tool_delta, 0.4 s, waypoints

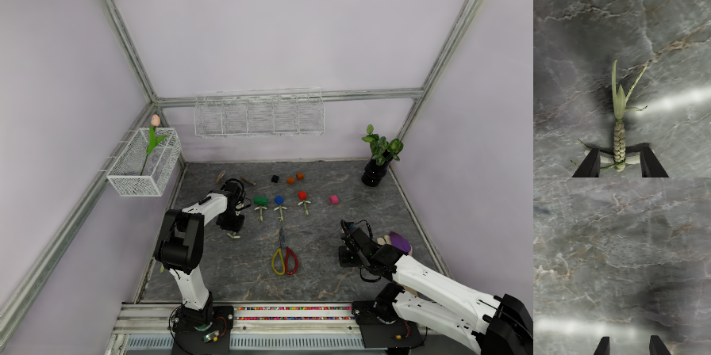R 264 823 324, -10 88 46, 99 8 7, 30. L -171 846 447, 2 100 4, 96 -1 -28, 31. Camera 880, -3 75 66, 100 4 0

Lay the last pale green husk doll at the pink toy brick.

R501499500500501501501 L497500521500495499501
